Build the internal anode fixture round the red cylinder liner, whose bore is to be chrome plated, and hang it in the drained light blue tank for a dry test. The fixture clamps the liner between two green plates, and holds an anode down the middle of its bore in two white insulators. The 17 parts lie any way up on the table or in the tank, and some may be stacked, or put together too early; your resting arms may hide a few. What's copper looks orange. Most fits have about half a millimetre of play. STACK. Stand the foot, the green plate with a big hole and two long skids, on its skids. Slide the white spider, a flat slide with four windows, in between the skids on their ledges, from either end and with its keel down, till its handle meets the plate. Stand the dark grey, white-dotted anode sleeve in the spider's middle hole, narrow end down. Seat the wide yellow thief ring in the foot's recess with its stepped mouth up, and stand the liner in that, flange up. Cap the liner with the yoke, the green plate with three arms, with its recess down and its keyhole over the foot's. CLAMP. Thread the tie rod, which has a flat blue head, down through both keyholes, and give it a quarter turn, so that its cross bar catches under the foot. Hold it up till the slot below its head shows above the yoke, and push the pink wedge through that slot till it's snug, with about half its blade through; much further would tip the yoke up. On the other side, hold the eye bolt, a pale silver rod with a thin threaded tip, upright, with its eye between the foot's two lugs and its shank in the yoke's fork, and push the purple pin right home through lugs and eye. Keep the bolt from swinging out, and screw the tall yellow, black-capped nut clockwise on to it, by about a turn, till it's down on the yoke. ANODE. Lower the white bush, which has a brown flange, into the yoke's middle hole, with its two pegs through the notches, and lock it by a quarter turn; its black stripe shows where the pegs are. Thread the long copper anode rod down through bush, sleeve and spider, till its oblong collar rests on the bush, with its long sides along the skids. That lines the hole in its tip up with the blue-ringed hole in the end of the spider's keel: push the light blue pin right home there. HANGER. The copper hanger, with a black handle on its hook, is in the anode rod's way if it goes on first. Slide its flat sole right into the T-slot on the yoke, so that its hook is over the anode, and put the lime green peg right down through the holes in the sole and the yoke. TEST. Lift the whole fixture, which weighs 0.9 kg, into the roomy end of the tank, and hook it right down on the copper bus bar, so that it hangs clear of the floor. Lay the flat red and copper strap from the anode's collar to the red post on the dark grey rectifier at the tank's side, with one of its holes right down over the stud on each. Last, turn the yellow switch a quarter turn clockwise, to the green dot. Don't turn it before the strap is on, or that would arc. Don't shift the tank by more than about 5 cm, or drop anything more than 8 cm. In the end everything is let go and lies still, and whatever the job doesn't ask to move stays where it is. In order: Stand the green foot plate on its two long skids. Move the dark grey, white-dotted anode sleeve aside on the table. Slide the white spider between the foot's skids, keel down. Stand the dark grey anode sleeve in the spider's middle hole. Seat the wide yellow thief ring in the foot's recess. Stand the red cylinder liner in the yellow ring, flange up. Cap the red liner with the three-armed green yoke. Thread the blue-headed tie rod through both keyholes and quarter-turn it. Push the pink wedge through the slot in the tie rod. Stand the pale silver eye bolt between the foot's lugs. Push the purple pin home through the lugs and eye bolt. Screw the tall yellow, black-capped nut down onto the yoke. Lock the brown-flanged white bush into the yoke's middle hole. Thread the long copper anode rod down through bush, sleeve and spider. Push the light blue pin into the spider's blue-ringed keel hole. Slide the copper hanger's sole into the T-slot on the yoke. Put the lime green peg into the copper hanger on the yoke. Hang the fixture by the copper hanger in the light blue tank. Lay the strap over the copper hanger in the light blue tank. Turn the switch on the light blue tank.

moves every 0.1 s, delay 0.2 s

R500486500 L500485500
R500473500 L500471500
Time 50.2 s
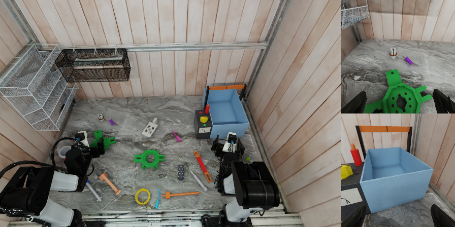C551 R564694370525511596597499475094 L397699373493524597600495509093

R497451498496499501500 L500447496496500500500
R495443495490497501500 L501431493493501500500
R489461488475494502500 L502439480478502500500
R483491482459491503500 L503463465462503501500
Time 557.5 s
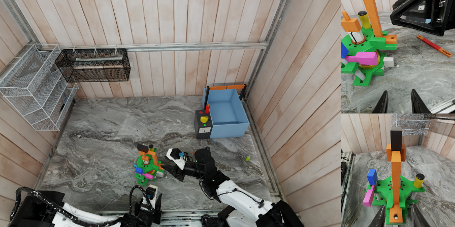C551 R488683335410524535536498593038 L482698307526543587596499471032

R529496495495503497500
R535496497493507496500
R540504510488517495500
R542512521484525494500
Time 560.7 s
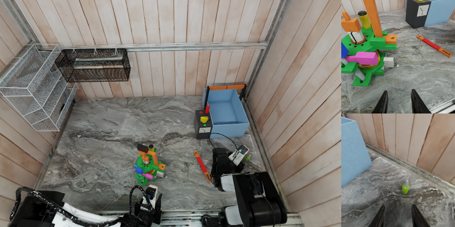C551 R580711352573542555561499421038 L482698307526543587596499471032

R510508497502504498500
R510508497501503498500
R509508497501503498500
R509507497501502498500
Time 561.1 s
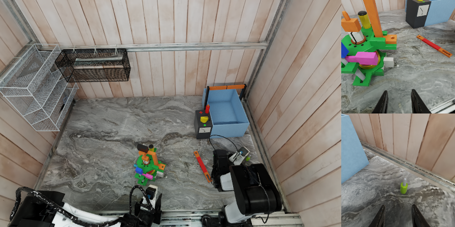C551 R582714352574541554559499420038 L482698307526543587596499471032

R509508497
R509508497
R510507500
R511506502
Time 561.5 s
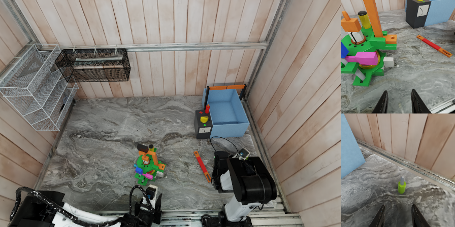C551 R583717351574540554559499419038 L482698307526543587596499471032

R510503501
R507500501
R504499500
R504500499
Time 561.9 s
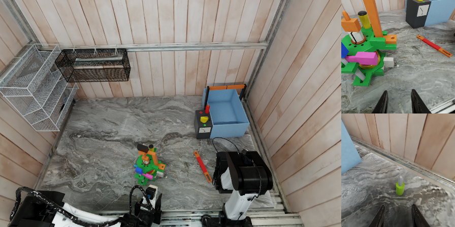C551 R585719352574540553559499419038 L482698307526543587596499471032

R505501498
R505501497
R504501497
R502501498
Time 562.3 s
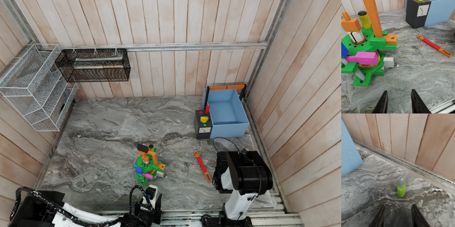C551 R585718352574539554559500419038 L482698307526543587596499471032

R501501498
R501501498
R501500498
R501500498
